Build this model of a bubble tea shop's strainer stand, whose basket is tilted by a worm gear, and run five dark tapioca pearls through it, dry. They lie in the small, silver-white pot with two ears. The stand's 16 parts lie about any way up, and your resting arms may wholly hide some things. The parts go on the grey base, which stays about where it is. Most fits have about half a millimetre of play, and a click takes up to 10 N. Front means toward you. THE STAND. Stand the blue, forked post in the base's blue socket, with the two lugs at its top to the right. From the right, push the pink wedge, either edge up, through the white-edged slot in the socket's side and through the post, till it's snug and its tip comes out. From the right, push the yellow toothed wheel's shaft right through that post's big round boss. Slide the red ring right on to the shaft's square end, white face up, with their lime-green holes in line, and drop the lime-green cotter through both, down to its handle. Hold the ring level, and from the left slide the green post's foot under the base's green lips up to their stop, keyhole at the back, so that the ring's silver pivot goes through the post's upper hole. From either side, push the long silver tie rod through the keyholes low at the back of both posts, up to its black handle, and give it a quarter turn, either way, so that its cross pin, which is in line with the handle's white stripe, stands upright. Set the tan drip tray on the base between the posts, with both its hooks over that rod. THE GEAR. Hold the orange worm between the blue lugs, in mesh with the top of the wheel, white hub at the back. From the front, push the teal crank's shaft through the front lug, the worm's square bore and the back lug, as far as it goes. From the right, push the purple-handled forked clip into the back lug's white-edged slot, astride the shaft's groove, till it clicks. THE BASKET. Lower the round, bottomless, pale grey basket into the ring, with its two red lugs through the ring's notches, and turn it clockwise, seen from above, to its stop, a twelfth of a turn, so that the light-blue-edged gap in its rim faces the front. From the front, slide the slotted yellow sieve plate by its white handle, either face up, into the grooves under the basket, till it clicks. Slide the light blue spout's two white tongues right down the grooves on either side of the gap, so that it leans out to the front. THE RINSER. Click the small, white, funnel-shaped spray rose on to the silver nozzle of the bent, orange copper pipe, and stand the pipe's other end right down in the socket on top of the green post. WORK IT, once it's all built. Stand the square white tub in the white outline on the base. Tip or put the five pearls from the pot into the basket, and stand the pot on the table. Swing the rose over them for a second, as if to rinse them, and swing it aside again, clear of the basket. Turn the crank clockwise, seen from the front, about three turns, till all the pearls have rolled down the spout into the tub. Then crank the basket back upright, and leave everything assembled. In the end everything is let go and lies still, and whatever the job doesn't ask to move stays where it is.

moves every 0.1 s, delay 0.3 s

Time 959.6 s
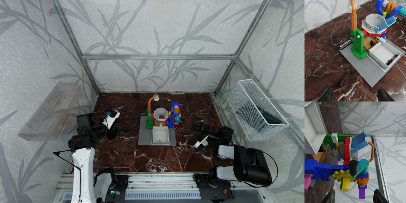C550 R563678344409501541500400501049 L458653337555554563575500434054

done
